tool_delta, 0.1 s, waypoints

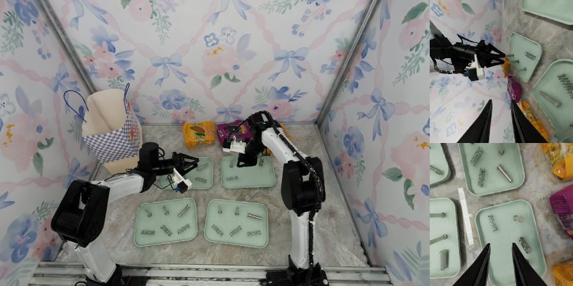R 83 766 537, -42 90 8, 21 1 98, 35. L -103 717 501, 92 24 31, -25 97 -3, 30. Camera 878, -3 76 64, 100 3 0

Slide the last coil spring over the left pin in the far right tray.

R503483516511499477501 L502502500499500501501
